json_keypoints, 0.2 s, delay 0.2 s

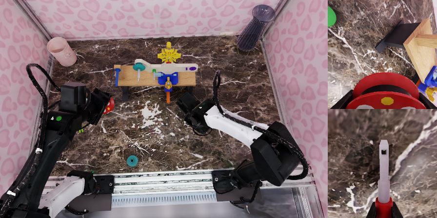R 236 -162 36, 14 -13 -98, -67 -75 0, 18. L 298 216 168, 54 -27 -80, 60 -54 59, 75. Camera 5 -2 879, 34 -1 -94, -4 -100 0
{"right": {"points": [220.2, -146.9, 154.0, 249.1, -147.8, 36.0, 223.7, -176.3, 36.2]}, "left": {"points": [233.3, 249.0, 263.7, 326.7, 190.6, 196.4, 269.9, 242.3, 140.1]}}

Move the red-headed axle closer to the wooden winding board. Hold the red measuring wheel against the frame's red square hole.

{"right": {"points": [218.2, -146.9, 133.8, 243.5, -154.9, 16.1, 227.5, -172.5, 16.3]}, "left": {"points": [209.1, 183.4, 271.3, 319.8, 137.3, 230.2, 278.0, 166.1, 166.3]}}
